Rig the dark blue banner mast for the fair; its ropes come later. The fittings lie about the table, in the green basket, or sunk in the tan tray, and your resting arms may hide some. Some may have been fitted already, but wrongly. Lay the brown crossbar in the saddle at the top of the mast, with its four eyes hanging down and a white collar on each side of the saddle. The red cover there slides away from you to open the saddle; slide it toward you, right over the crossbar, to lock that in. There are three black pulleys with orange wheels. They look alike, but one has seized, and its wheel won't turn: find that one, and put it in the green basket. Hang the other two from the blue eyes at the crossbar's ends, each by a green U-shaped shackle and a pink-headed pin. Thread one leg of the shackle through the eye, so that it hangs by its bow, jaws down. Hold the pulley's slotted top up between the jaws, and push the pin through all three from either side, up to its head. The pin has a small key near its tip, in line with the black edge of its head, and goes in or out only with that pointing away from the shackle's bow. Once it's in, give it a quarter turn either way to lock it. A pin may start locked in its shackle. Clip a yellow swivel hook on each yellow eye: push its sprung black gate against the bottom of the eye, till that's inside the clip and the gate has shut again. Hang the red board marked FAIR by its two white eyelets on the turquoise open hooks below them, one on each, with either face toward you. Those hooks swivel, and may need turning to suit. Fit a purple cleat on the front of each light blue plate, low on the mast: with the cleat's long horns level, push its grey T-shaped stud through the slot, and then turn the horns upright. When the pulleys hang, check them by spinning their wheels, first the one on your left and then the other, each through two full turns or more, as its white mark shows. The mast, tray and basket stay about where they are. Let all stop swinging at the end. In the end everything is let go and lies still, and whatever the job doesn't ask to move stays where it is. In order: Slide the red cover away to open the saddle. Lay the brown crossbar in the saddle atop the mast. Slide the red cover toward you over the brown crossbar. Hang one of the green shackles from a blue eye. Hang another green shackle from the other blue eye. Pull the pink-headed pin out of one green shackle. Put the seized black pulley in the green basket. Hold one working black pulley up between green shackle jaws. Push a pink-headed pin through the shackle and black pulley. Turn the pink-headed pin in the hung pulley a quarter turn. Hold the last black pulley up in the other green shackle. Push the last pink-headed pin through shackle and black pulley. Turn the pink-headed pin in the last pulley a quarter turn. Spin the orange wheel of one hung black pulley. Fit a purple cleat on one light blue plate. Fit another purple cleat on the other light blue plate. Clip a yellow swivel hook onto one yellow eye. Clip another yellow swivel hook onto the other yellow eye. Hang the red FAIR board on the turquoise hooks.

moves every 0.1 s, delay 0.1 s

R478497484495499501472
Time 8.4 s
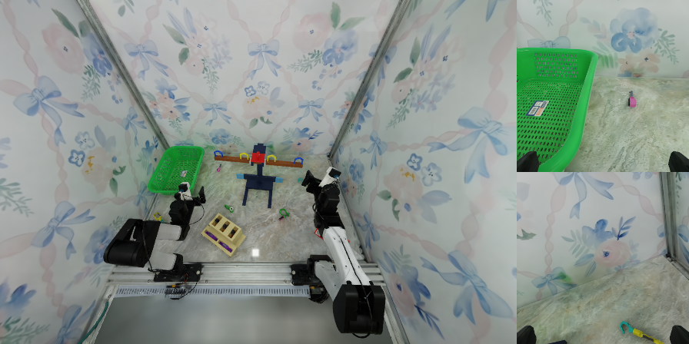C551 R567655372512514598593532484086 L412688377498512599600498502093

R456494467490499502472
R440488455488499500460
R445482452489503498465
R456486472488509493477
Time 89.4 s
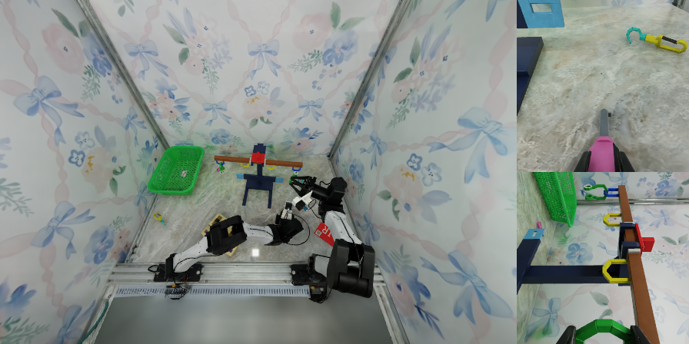C551 R535655363414502551499400502037 L537716359522533592597499477020

R500498501 L497509498
L497505499
L497503499
L498502500
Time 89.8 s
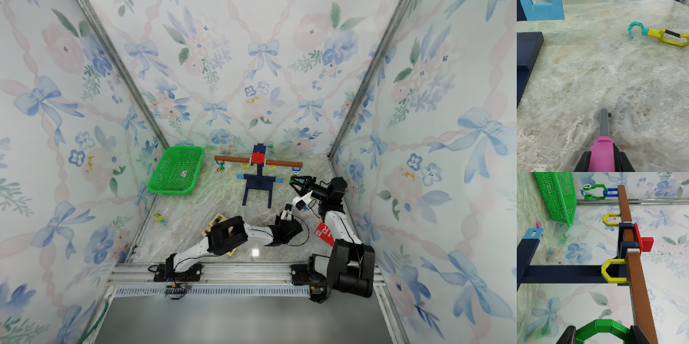C551 R535654364414501551499400501037 L537718359521533592597500477020

L499501500
hold
hold
R500500503
R501500506
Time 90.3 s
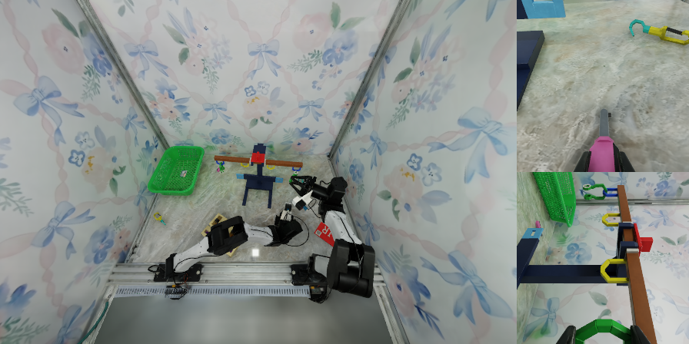C551 R535654364414501551499400501037 L537718359521533592597501477020

R501501507
R502501508
R502500507
R502499507
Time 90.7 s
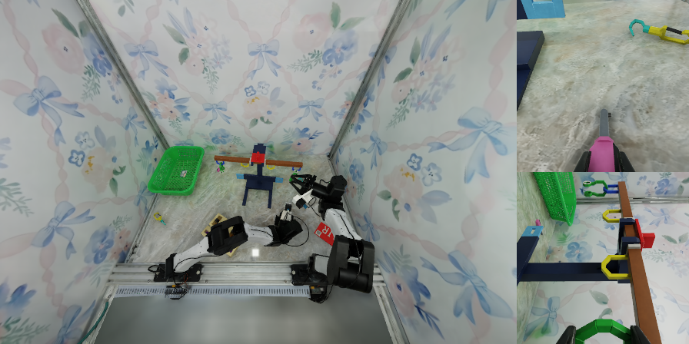C551 R535654366414502551499400502037 L537718359521533592597501477020

R501499507
R501500508
R501500508
R502500508
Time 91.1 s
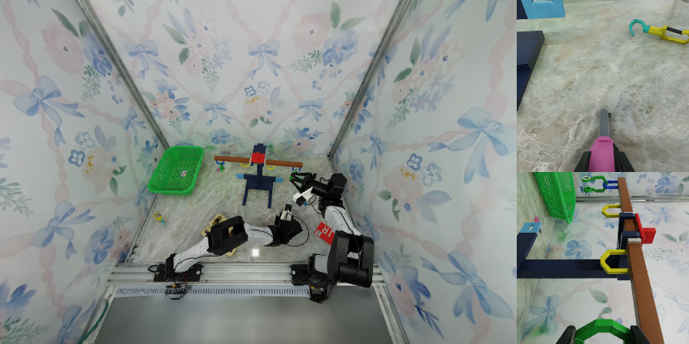C551 R536654369414502551499400502037 L537718359521534592597501477020

R502500508
R502500508
R502501508
R503501508
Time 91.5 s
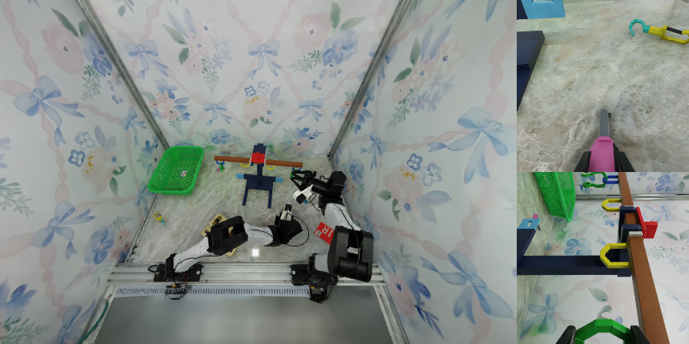C551 R537654372414502551499400502037 L537718359521534592597501477020

R502501507
R503502507499503500490
R504503507498504501490
R504503506498505501490
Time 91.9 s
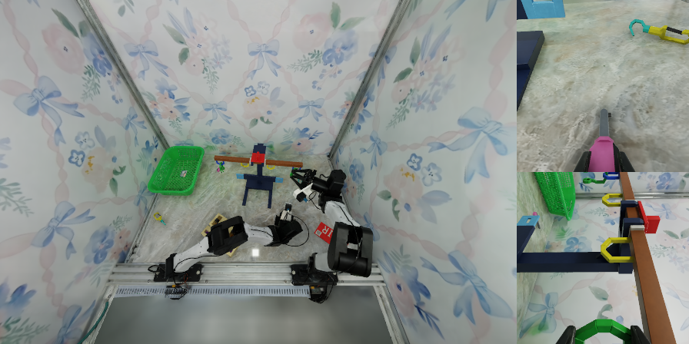C551 R537654373414502551499400502037 L537718359521534592597501477020

R505504507497505501490
R505504507497505501490
R504504506497504501490
R503504505497504500490
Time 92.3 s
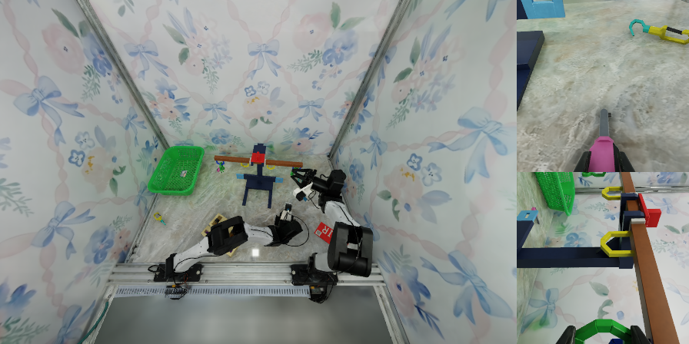C551 R538654374416502554500400503037 L537718359521534592597501477020

R503504504497503500490
R502504503498502500490
R502503502
R501503502
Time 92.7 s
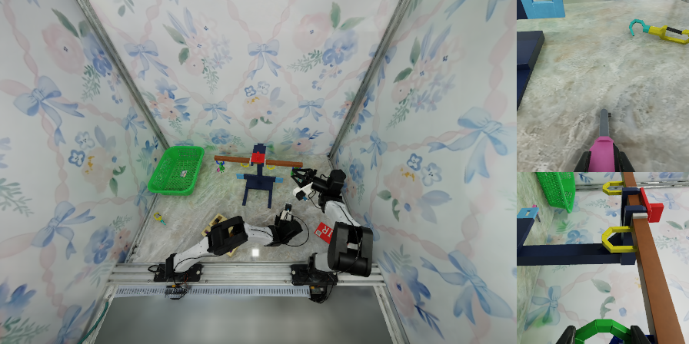C551 R538655375417502555500400504037 L537718359521534592597501477020

R501503501
R501503501
R501502500
hold
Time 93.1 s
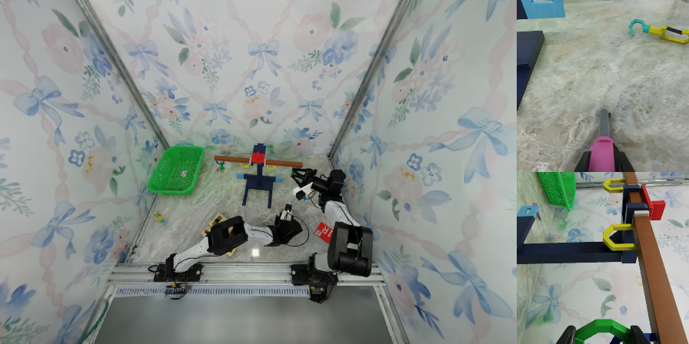C551 R538655375417503556500400504037 L537718359521534592597501477020

hold
hold
R500501500499500500514
R500501500499500500510
R500500500500500500507
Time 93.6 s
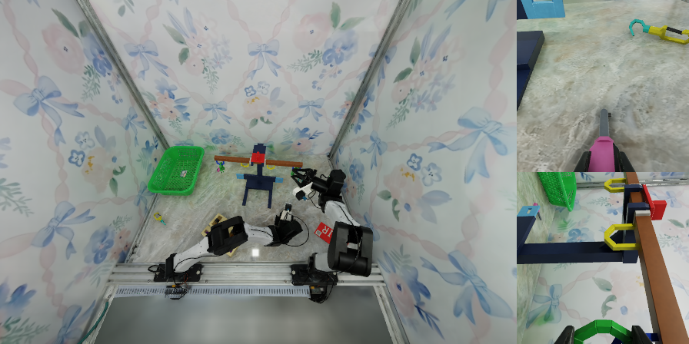C551 R538656375417503556500400505048 L537718359521534592597501477020

hold
hold
hold
hold
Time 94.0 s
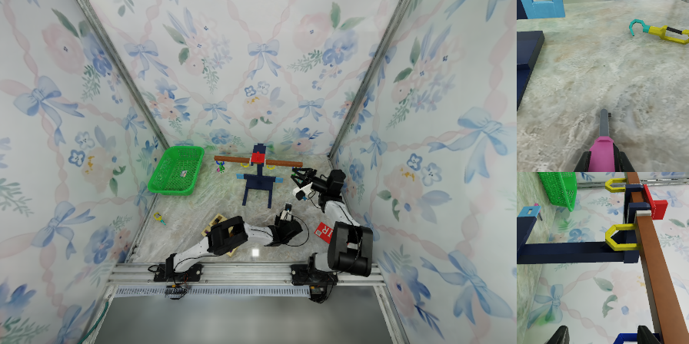C551 R538656375417503556500400505047 L537718359521534592597501477020

hold
R500499495
R500499489
R502500483
R504500476
R509499471
R513500468
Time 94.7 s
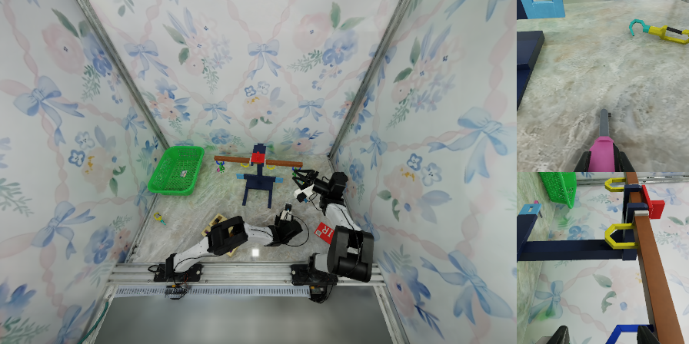C551 R542655371419502559500400503047 L537718359521534592597501477020

R511503471498497501500
R506505475497496501500
R499506482497495501500
R496505486497496501500
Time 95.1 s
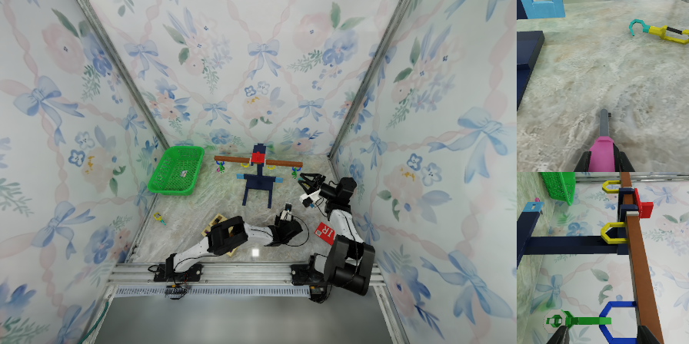C551 R546654366419502559500400503047 L537718359521534592597501477020

R494505489498496501500
R495505491498497501500
R495504491498497501500
R496504492
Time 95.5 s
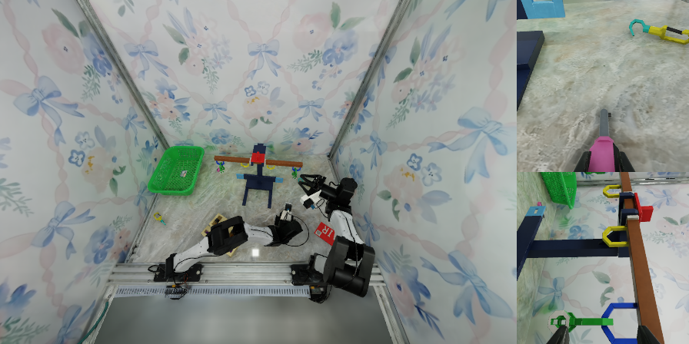C551 R545655365418503558500400504047 L537718359521534592597501477020

R496503493
R498502496
R499501498
hold
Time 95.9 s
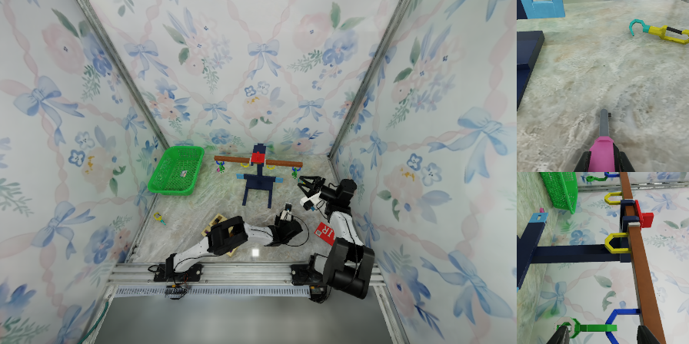C551 R544655363417503556500400505047 L537718359521534592597501477020

hold
hold
R504503496489507506500 L500500500500500500521
R508507492477514513500 L500500500500500500521
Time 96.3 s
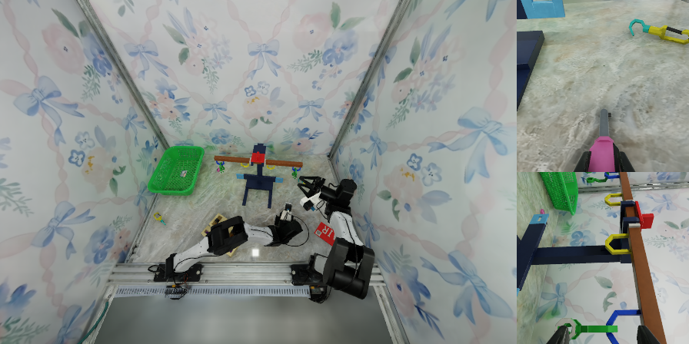C551 R544656363417503556501400507047 L537718359521534592597501477024

R512510489468521519500 L498492493500500500515
R515511491462524523500 L496483486
R517516493459527527500 L494474480
R518520495457528530500 L495461477
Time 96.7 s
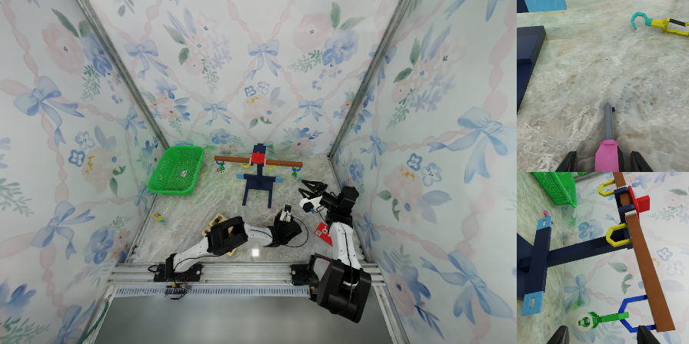C551 R546656357428507569521407531047 L535719356521536591597504476039

R518523494458530531500 L482453482496497495500
R519522493459530532500 L466454487491494494500
R519523492460532533500 L445459492483491493500
R519524491461533534500 L434464493477489491500
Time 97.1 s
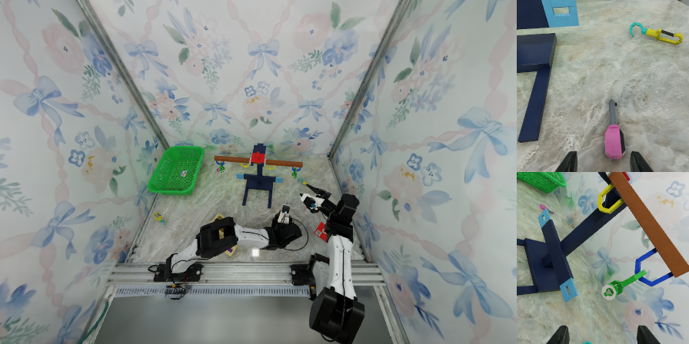C551 R551660353448517584560437550047 L526704350521543588598496479039

R520526491463535534500 L425471493471486491500
R521526490465536534500 L422476490468484491500
R521523490469537533500 L421481486465481492500
R522519489472538532500 L419485483463479494500
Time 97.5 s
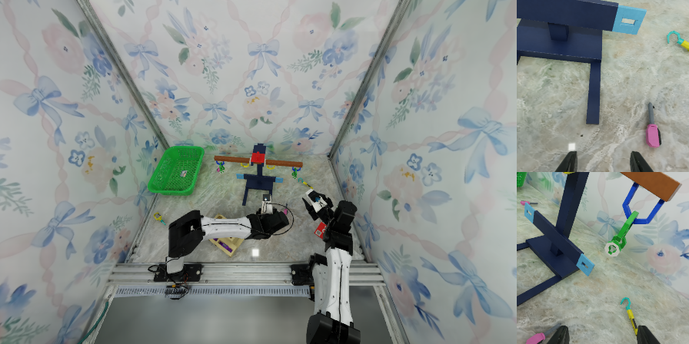C551 R554666349466530589585470543047 L506692350515561578598481495039

R519512492479533525500 L417488481462475495500
R518505494485528519500 L417486479461473496500
R515497498492520511500 L420488476462470495500
R512493501497513506500 L421493473463468495500
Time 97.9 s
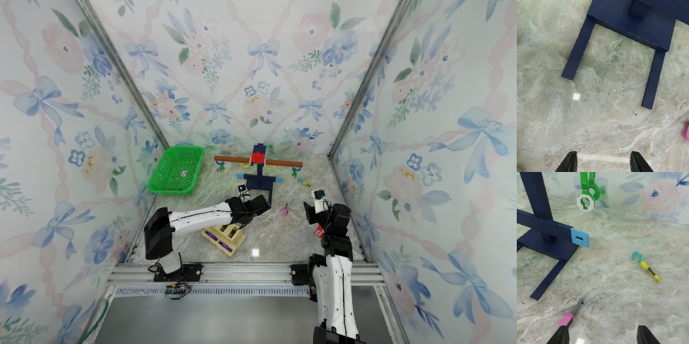C551 R558672345482544588598498521047 L480687348502586551591478534039

R508489503501508502500 L423505470464467495500
R505486504503504501500 L425513468464467494500
R503485504504503500500 L431517468466468493500
R502484504505502499500 L435518467468469492500
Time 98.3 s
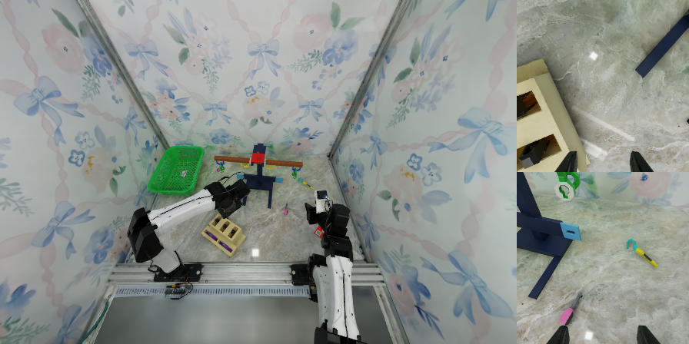C551 R559673345484545588598501518047 L459689344496597525574486566039

R502486504504501499500 L454513471475476493500
R501489503504501499500 L469508475481482494500
R501493503 L486502481488491496500
R501496502 L494500485492496498500
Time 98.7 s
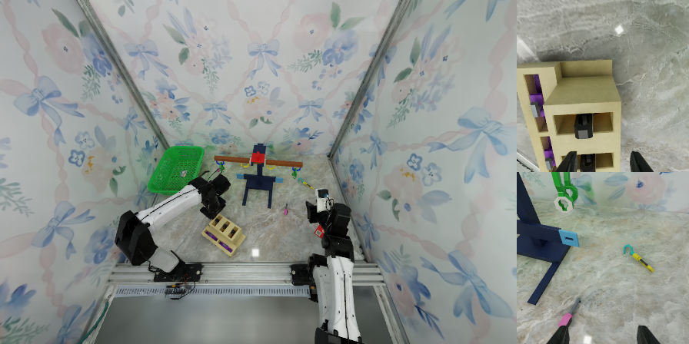C551 R559670345486543589599500516047 L447693340500600504557496582039

R500497502 L496498488495498499500
L496498490496499500500
L495498491496499501500
L494498491497499502500
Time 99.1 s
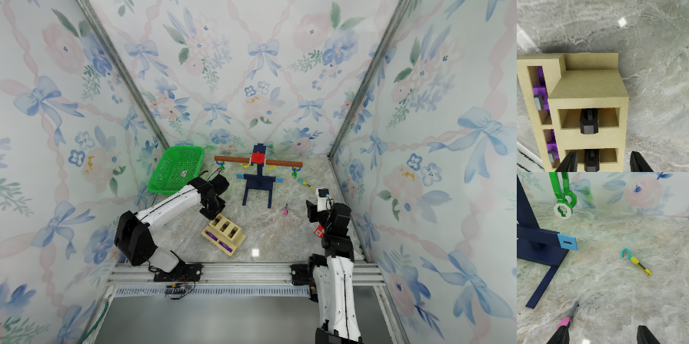C551 R559669346486542590599499516047 L447693339501600503557497582039

L494498492497499502500
L496498495
L498499497
hold
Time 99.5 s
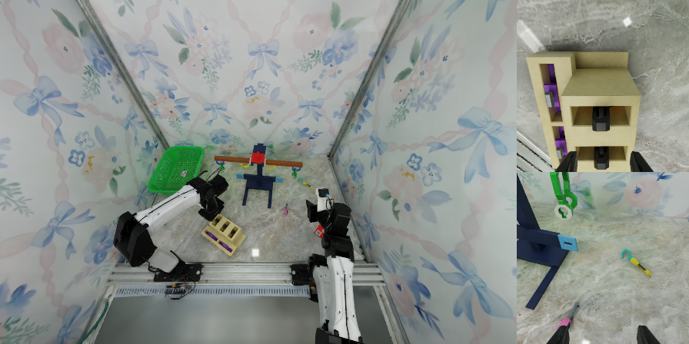C551 R559669346486541590599499516047 L446693337500600500556500583039

hold
hold
L501500502
L501500502
L501500502
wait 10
L500510500
L500519500500499499500
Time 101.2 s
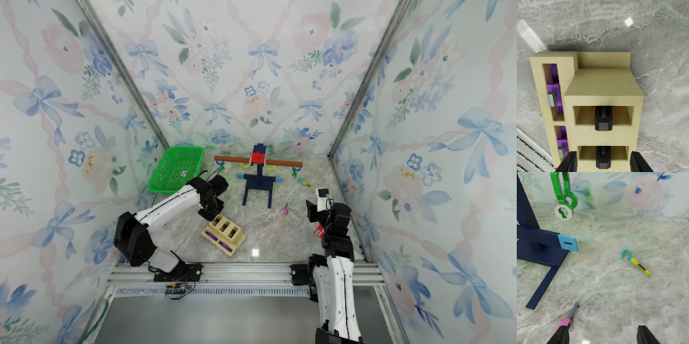C551 R559669346486541590599499516047 L446693337500600501556499583039

L499526499
L499530498
L501525499
L502520500
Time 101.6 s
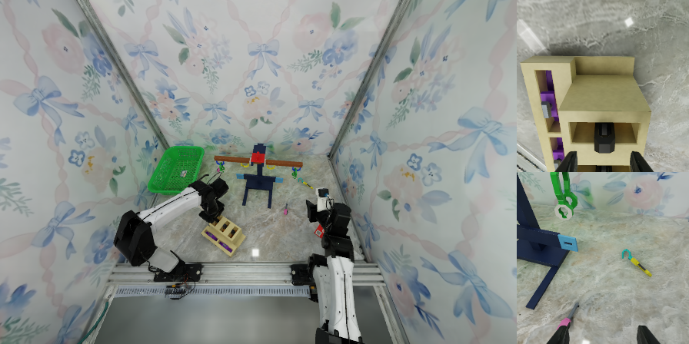C551 R559669346486541590599499516047 L445700337500600500555500583039

L501513499
L500509498
L499506497
L499506496
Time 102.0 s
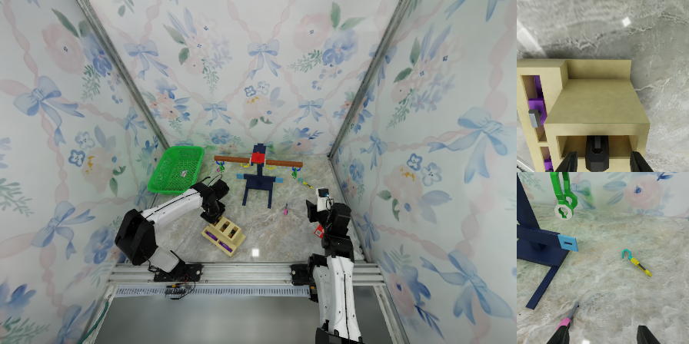C551 R559669346486541590599499516047 L446702338501600502555498583039

L498506495
L498506495
L498505495
L499503497
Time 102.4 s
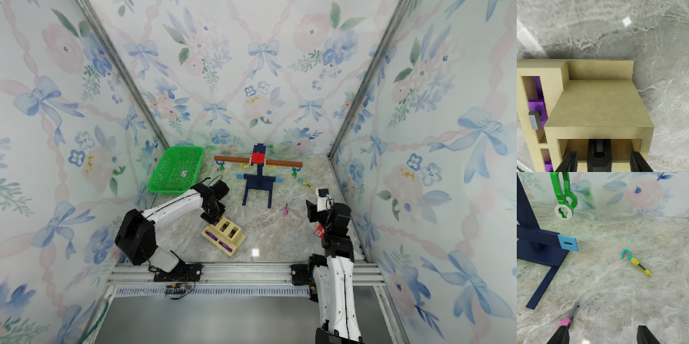C551 R559669346486541590599499516047 L446703337501600500555499583039

hold
hold
L500500500500500500469
L500500500500500500469
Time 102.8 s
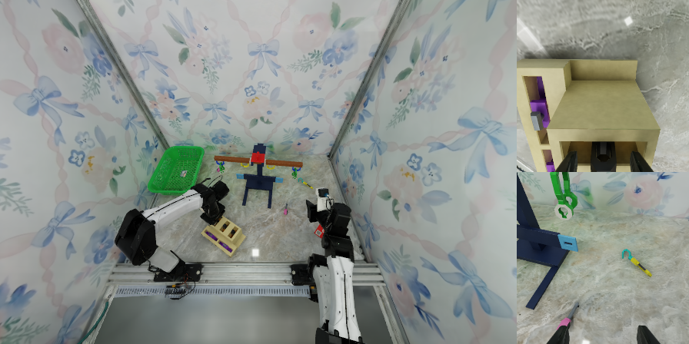C551 R559669346486541590599499516047 L446703337501600500555500583026

L500500500500500500483
L500500500500500500493
L500500500500500500493
L500500499500500500493
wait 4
L500489500
L500478500
L500467500
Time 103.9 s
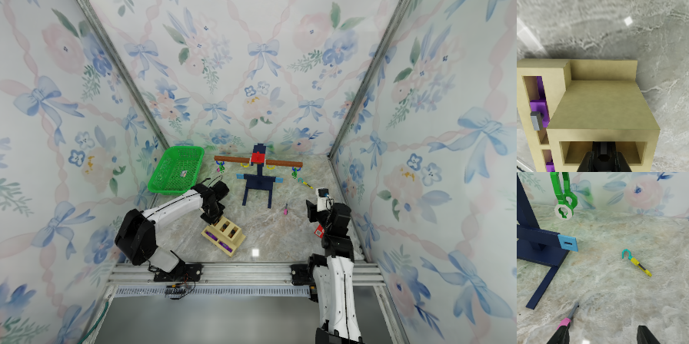C551 R559669346486541590599499516047 L446701337501600500555500584016

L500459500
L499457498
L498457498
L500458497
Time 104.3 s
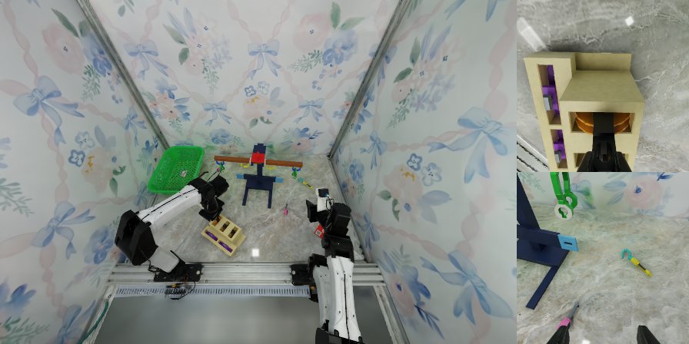C551 R559669346486541590599499516047 L446692337500600499555500584011

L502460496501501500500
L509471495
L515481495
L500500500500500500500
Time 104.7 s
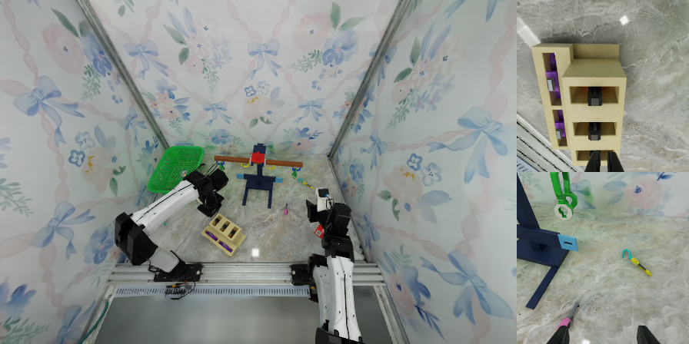C551 R559669346486542590599499516047 L450683337502600501556498583008

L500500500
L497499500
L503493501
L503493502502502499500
